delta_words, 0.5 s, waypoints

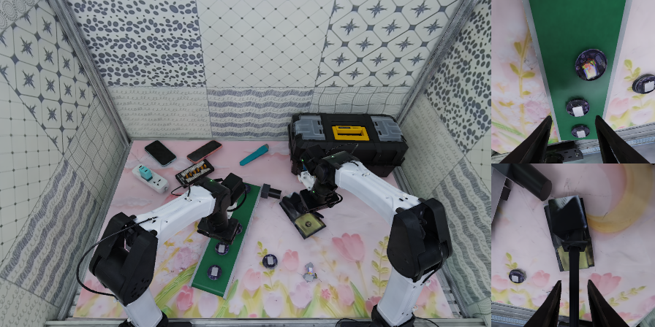R 217 774 451, -3 100 8, 94 0 33, 34. L -76 797 363, 0 100 0, 94 0 -35, 59. Camera 887, 0 77 64, 100 0 0

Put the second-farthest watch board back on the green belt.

R right 3 up 60 near 11 tipnear 1 tipright 1 open 1 L right 84 down 6 near 22 ccw 1 tipleft 1 close 1
